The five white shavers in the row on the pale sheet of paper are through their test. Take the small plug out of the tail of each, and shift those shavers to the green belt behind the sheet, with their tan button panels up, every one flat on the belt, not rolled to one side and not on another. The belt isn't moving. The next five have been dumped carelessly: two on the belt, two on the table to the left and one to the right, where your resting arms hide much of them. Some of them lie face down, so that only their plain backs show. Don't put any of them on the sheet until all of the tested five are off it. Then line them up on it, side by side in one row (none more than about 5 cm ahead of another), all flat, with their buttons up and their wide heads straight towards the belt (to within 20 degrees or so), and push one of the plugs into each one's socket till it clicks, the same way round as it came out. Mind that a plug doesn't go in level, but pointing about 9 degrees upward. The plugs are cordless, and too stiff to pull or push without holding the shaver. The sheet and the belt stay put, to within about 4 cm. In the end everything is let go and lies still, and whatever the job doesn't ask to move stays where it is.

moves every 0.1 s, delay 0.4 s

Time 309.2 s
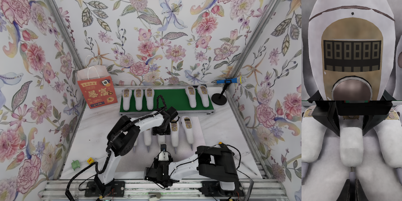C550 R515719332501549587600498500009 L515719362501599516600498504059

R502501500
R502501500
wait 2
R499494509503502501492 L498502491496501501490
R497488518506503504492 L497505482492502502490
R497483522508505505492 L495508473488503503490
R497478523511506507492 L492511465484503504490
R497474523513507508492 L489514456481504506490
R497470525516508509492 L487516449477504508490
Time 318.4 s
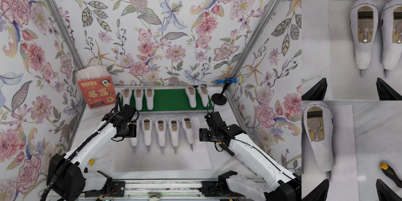C550 R579694345506591540600495496076 L463691347498595530600500504078

R489487510503495504500 L497497511509503497500
R489487510504495504500 L499497511509503497500
R489488510504496504500 L498498511509503497500
R489488510505496504500 L498498510509503498500
R489488510505497504500 L498497511509503498500
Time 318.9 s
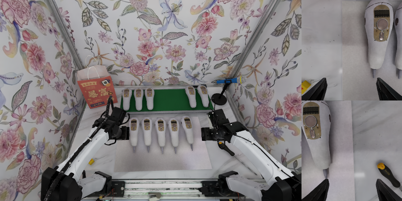C550 R581694345504593536600496499076 L455691345497594533600502504078

R490489509504497504500 L499497512509502498500
R492492507504498503500 L502497512509502497500
R495495505503499502500 L504498513509502497500
R497498503 L505497513509502497500
R498499503 L506497514508502497500
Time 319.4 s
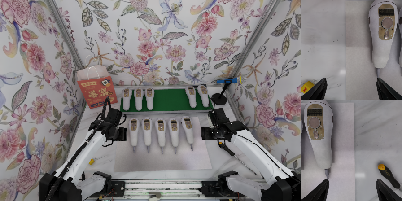C550 R580692346502593537600497501076 L451691344497594534600502503078

R499499502 L506497514508502497500
L506497514508501498500
L505497513508501498500
L504496511507501498500
L503496509505500499500
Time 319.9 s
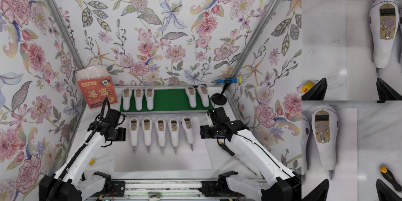C550 R579691347500592539600499502076 L451691344498594535600501502078

L503496507504500499500
L502498504
hold
hold
hold
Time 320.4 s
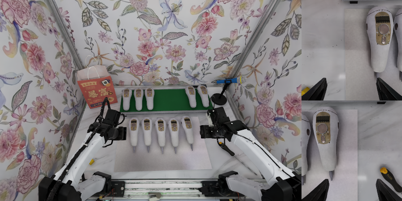C550 R578691348500592540600499502076 L452691347500591541600499502078

hold
hold
hold
hold
hold
